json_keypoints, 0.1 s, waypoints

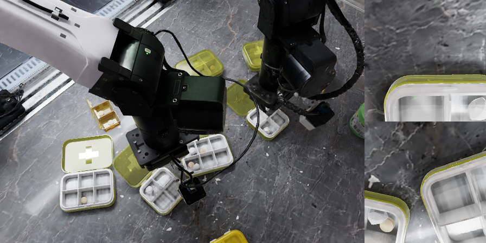R 339 -92 48, 16 2 -99, -35 -93 -8, 7. L 406 129 20, 18 -3 -98, -11 -99 1, 16. Camera 484 -221 569, -31 34 -89, 74 67 0
{"right": {"points": [319.9, -94.5, 166.5, 343.9, -79.3, 49.1, 334.3, -104.9, 47.0]}, "left": {"points": [384.9, 132.2, 138.3, 403.9, 110.8, 20.4, 407.9, 146.2, 20.0]}}

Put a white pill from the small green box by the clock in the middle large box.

{"right": {"points": [281.5, -122.5, 189.5, 319.2, -107.8, 75.7, 316.7, -134.8, 74.6]}, "left": {"points": [384.8, 132.9, 127.1, 401.9, 114.5, 8.4, 406.0, 150.1, 8.9]}}
